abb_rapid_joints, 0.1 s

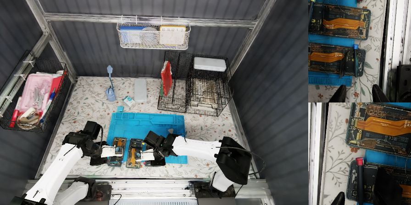R joints 59 96 57 -36 -11 -35, 141 3 60, -5 32 -95, 99 10 -1, 35. L joints -13 59 44 -70 18 76, 140 218 118, -1 -34 -94, -100 -1 2, 35. Camera -95 23 932, 57 -4 -82, -3 -100 3
T_ROB_R: MoveAbsJ [59.3,95.9,57.2,-36.3,-10.9,-34.8], vmax, fine, tool0;
T_ROB_R: g_MoveTo 35.2;
T_ROB_L: MoveAbsJ [-13.0,59.2,44.0,-70.4,18.2,75.8], vmax, fine, tool0;
T_ROB_L: g_MoveTo 34.8;

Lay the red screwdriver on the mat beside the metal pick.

T_ROB_R: MoveAbsJ [59.3,97.3,54.1,-30.9,-10.5,-34.9], vmax, fine, tool0;
T_ROB_R: g_MoveTo 33.7;
T_ROB_L: MoveAbsJ [-13.0,59.2,44.0,-70.3,18.2,75.8], vmax, fine, tool0;
T_ROB_L: g_MoveTo 33.9;
